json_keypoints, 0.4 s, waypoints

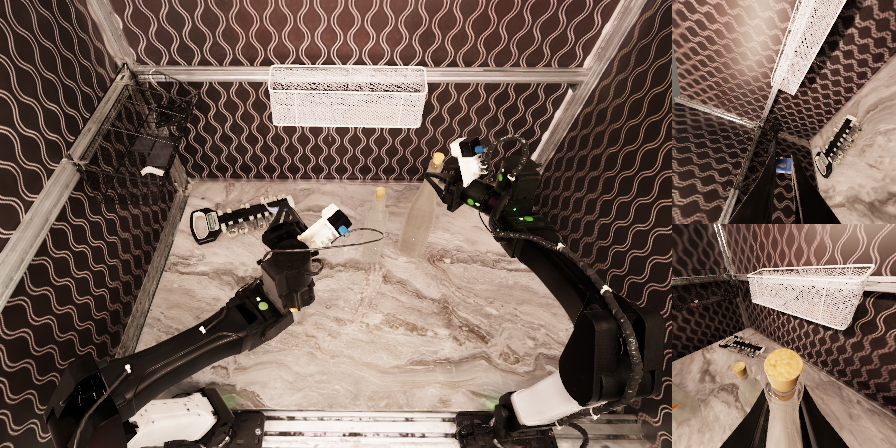R 460 -162 327, 73 66 -18, 67 -74 -3, 27. L 329 149 351, 98 17 0, 7 -40 -91, 18. Camera -125 54 892, 62 0 -79, 1 -100 0
{"right": {"points": [372.4, -241.4, 348.5, 444.1, -144.4, 328.1, 475.6, -179.6, 326.5]}, "left": {"points": [210.4, 128.4, 351.3, 329.9, 141.7, 333.3, 327.3, 156.9, 368.3]}}

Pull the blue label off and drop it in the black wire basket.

{"right": {"points": [371.6, -239.9, 314.1, 449.5, -150.3, 294.3, 463.4, -164.7, 293.9]}, "left": {"points": [270.8, 210.3, 426.8, 387.1, 227.9, 400.1, 387.2, 241.1, 420.2]}}
